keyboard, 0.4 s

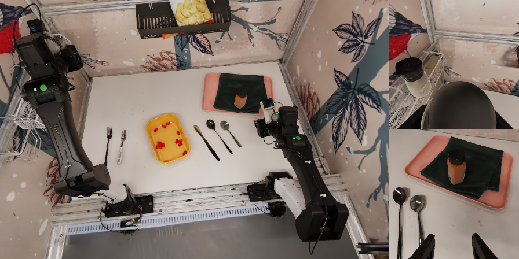R 266 792 467, -23 64 73, 95 0 30, 41. L -431 471 539, -30 33 90, 95 -1 32, 64. Camera 945, -2 88 48, 100 2 0

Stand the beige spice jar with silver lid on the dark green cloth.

L> d98 f44 w21 e10 x41
